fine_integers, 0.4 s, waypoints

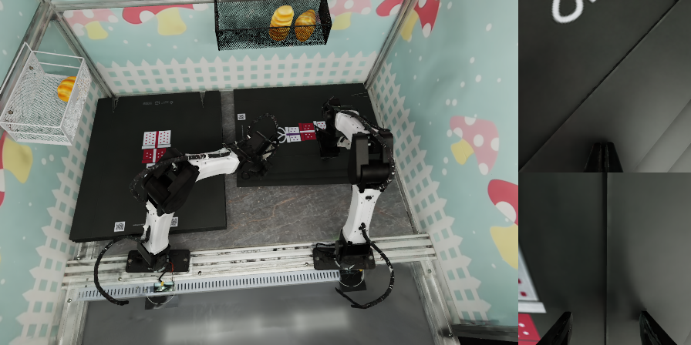R 403 -281 27, 5 2 -100, -100 -7 -5, 55. L 343 -47 28, 36 -36 -86, -71 -71 0, 0. Camera -166 -7 965, 46 -2 -89, -2 -100 1
40251,-28127,2672,-22613,21149,-348,5483,34348,-4695,2813,26280,-10910,7262,0

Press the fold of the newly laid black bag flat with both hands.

40248,-28327,3072,-22730,21089,-441,5554,33809,-4367,1847,26344,-11094,6934,38
